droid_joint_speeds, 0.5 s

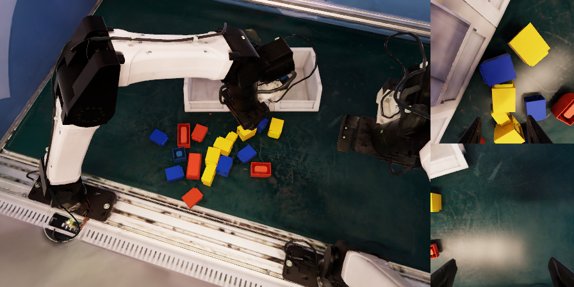R joints 1 66 55 -58 -1 0, 248 -300 159, 34 2 -94, 1 -100 -1, 97. L joints -50 123 101 -57 0 -7, 290 -46 80, 11 -13 -99, -69 -73 2, 48. Camera -87 -78 699, 42 13 -90, 28 -96 -1

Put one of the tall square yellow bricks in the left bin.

[-0.01, 0.00, 0.00, 0.00, 0.00, -0.01, 0.01, 0.00, 0.00, 0.00, 0.00, 0.00, 0.00, 0.51]
